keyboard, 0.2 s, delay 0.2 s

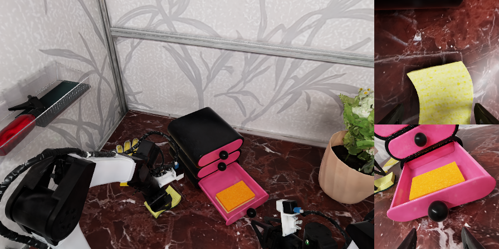R 224 716 362, -52 35 78, 84 36 40, 51. L -81 728 458, 34 92 19, 50 0 -86, 78. Camera 760, 0 66 75, 100 0 0

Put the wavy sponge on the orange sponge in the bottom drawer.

L> x1
